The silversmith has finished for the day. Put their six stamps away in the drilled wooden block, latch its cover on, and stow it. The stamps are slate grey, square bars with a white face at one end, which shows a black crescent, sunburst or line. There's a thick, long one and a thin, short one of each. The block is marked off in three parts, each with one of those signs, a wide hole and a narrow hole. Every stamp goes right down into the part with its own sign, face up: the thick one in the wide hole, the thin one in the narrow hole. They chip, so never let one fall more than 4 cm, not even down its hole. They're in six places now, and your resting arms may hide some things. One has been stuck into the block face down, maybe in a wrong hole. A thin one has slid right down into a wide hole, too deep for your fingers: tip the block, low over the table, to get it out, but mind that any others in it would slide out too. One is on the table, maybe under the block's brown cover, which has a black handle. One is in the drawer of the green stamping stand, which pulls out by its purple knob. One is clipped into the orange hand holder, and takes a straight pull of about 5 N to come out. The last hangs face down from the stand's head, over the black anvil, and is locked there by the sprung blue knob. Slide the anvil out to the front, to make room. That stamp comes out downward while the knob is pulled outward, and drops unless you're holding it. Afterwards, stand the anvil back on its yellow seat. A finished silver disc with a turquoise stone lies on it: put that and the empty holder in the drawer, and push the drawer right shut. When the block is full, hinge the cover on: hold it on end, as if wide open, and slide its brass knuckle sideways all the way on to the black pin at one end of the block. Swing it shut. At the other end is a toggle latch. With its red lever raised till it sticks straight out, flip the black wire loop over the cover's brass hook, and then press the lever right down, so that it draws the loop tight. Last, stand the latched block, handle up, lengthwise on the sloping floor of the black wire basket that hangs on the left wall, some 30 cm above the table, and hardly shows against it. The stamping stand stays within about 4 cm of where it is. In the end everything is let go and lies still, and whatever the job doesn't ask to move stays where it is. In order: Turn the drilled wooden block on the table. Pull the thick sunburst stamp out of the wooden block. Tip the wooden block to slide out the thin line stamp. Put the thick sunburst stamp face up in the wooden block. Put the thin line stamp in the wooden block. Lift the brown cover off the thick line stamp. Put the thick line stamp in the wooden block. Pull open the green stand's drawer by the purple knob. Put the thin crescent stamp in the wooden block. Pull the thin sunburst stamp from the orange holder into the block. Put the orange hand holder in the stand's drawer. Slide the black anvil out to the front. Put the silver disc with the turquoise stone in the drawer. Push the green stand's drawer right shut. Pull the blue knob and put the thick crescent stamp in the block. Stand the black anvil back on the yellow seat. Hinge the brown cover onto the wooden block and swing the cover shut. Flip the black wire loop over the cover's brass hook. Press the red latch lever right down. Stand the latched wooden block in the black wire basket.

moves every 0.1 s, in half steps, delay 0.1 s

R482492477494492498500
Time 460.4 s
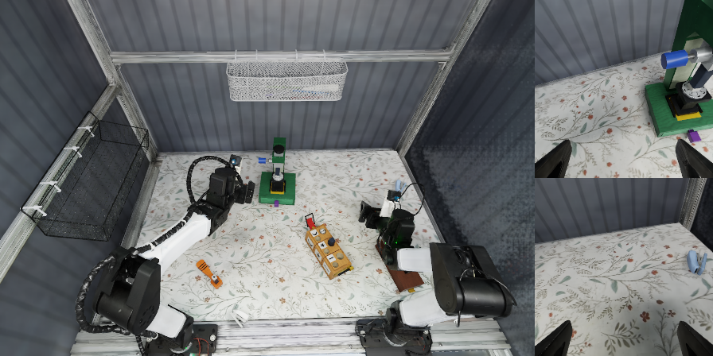C550 R595695381505533594599511491093 L474672391513548587597513478092

R465482454487486494500
R451476433482480492500
R457488444482482492500
R457514438473482493500
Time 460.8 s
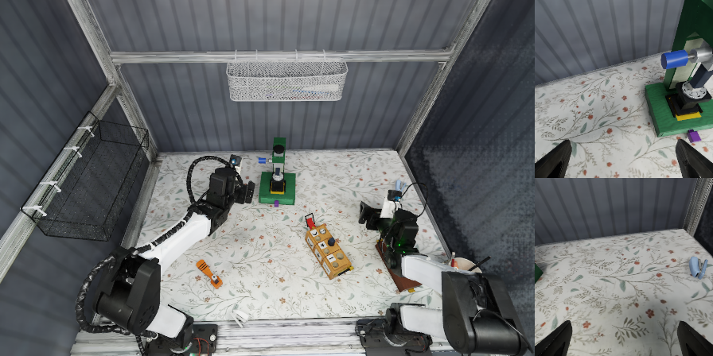C550 R592689376502532595599509495093 L474672391513548587597513478092

R455532428463480490500
R446518418463476490500
R459510434471480492500
R460516437471480492500
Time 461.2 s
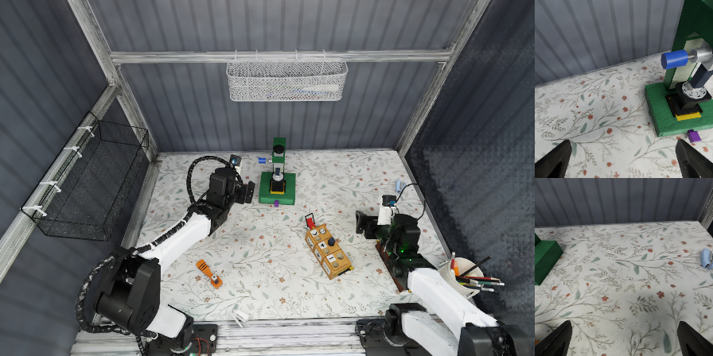C550 R584686365493541591600505505093 L474672391513548587597513478092

R456520431469480491500
R447514420470476489500
R463502440478484490500
R469508441476486490500
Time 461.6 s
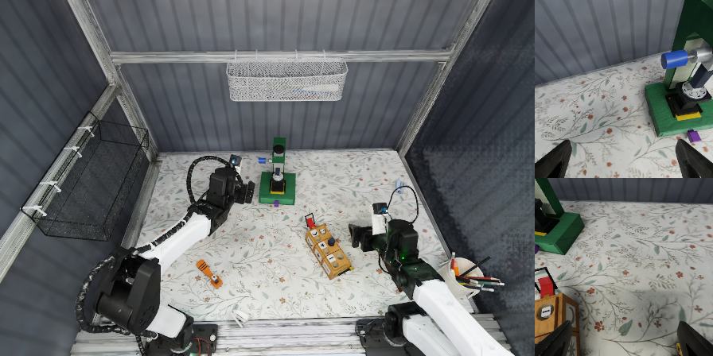C550 R576688355483551584598504517093 L474672391513548587597513478092

R470516434475486487500
R459520423472482488500
R473512441480488491500
R477508442482492492500
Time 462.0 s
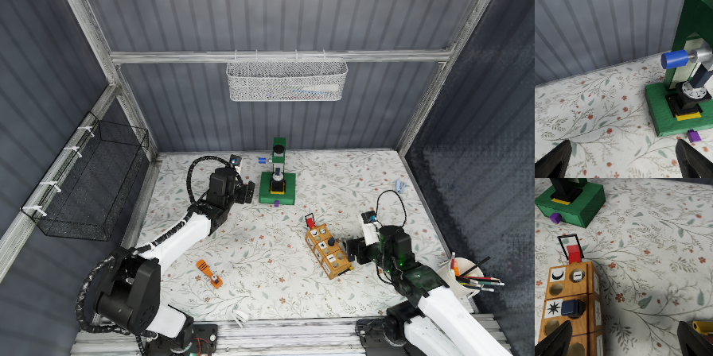C550 R568690345476561575596501529093 L474672391513548587597513478092

R475510441482492490500
R469510436482490490500
R477504447483492493500
R487508464487500494500
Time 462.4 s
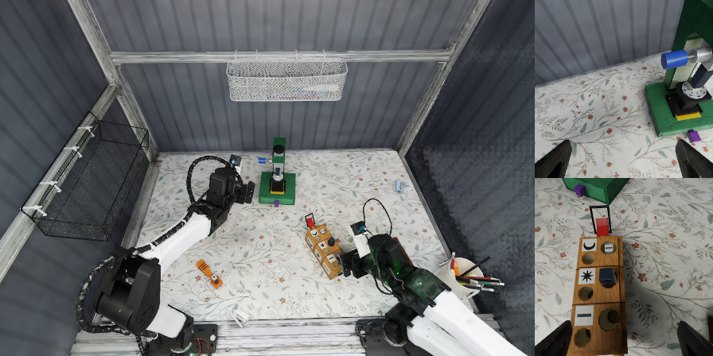C550 R561693335471569566592500539093 L474672391513548587597513478092

R491510476491502496500
R489512484493502495500
R491512490495502496500
R493512495495502496500
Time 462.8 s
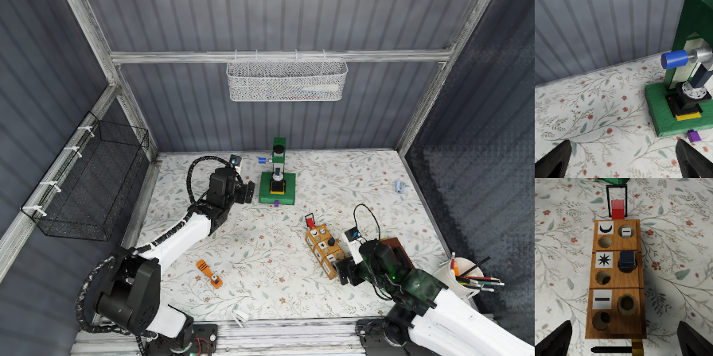C550 R558695330471573561591501542093 L474672391513548587597513478092

R495510496
R493512495496500498500
R493510495
R493512497498500499500
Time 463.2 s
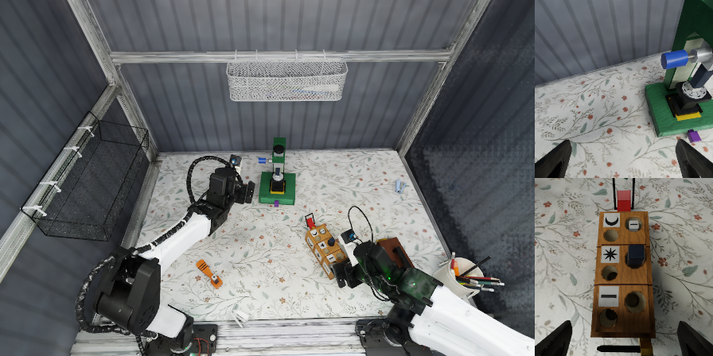C550 R557697329471575559590501543093 L474672391513548587597513478092

R493510497
R497508501
R501502503
R503502503
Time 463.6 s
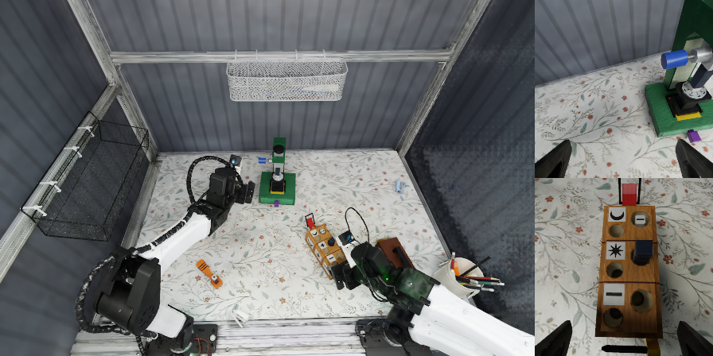C550 R556698328471576558590501544093 L474672391513548587597513478092

R503500503
R503500503
hold
hold
hold
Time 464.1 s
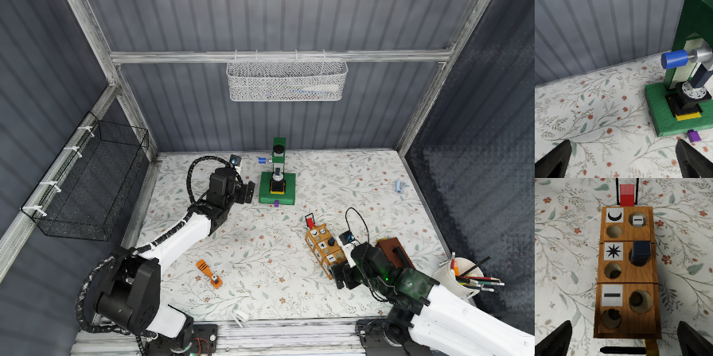C550 R556698328471576558590501543093 L474672391513548587597513478092

hold
hold
R492518518
R489532535
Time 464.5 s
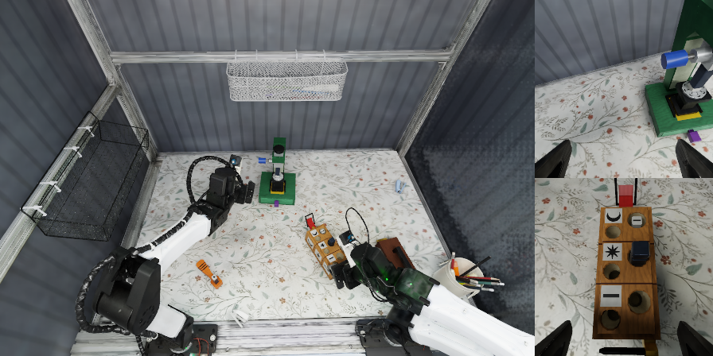C550 R556699329471576559590501543093 L474672391513548587597513478092

R488534538
R481526538502498501500
R474514535505494504500
R476512531505494504500
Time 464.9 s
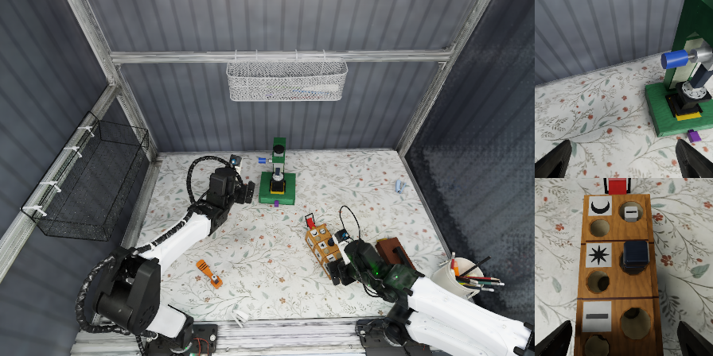C550 R555706333475578557591499541093 L474672391513548587597513478092

R482510527504496506500
R484510521504496506500
R486508518502496505500
R486508518503496503500
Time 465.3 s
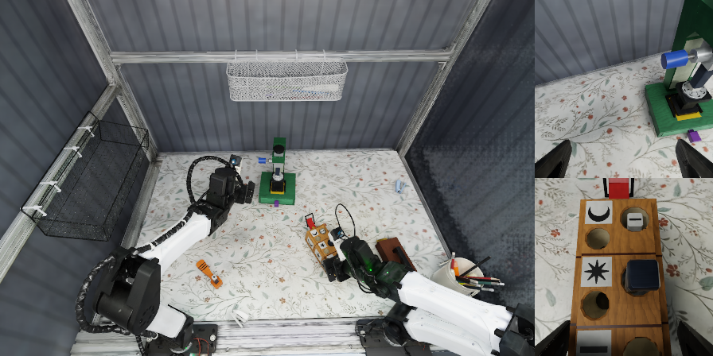C550 R554709337475578558591499541093 L474672391513548587597513478092

R487508516
R489510515
R493508512
R494504508
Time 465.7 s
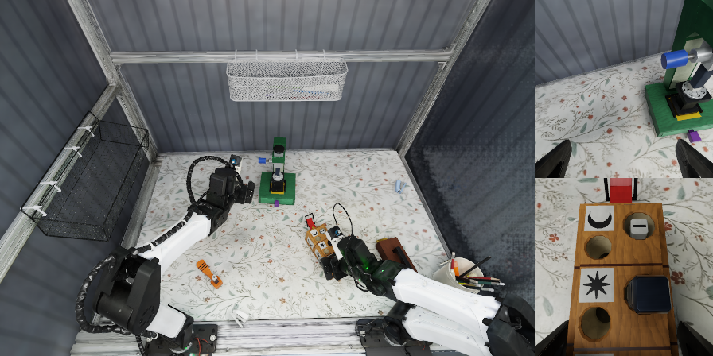C550 R552710339474577558591499541093 L474672391513548587597513478092

R496500505
hold
hold
R498502499497496501460
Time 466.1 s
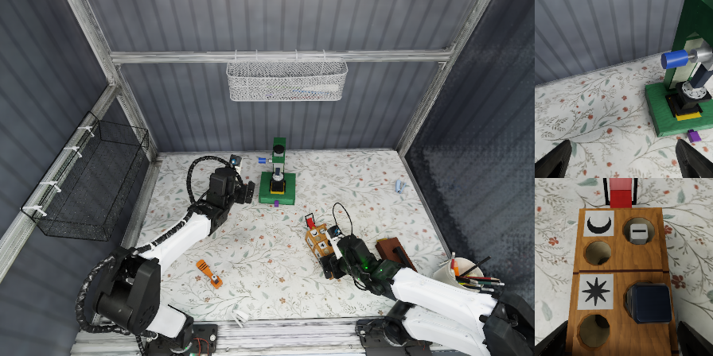C550 R552710340474576559591499541093 L474672391513548587597513478092

R498502499497496501460
R498502499498498499460
R500502500500500500460
R501502498500500500460
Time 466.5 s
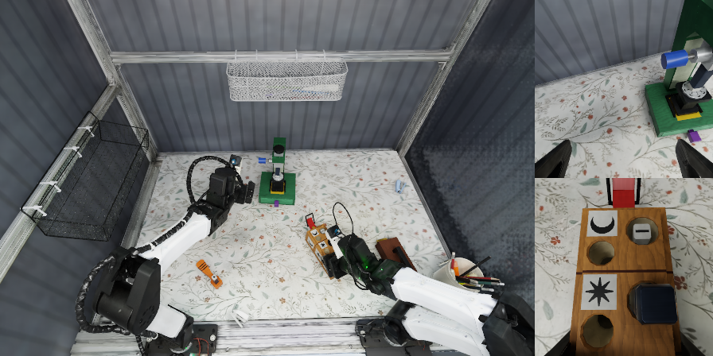C550 R552710340473576558590500543070 L474672391513548587597513478092

R501502498500500500460
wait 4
R496468500500494500490
R489434500500488500490
R474436504500472500490
R454444515504460502490
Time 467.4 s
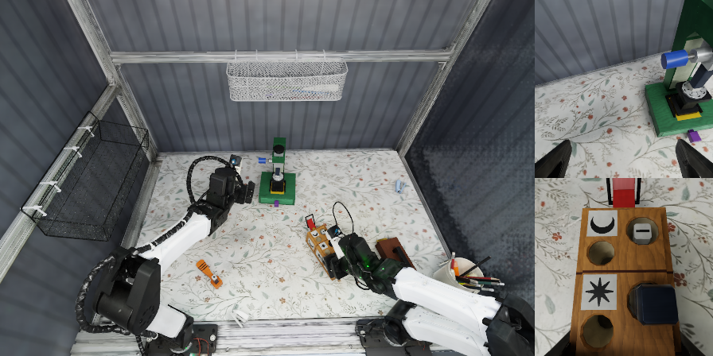C550 R552710339473578556590500544070 L474672391513548587597513478092

R437448529510450507490
R425450533513444510490
R417450530514438513490
R413450530513434514490
